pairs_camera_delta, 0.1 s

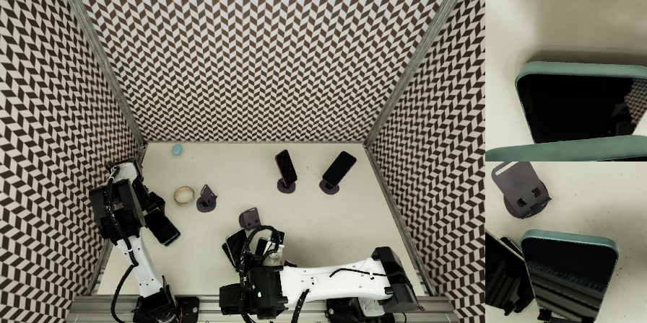R 71 281 683, 10 -6 99, 97 22 -8, 94. L -340 220 922, 22 81 55, 70 -52 49, 72. Camera 905, 0 -63 -78

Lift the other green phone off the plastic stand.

R: position x=+0 y=+0 z=+0 rotation rx=-0.1 ry=-0.1 rz=+0.1 | L: position x=+8 y=-9 z=-7 rotation rx=+1.7 ry=+1.9 rz=-0.9 grip=-15
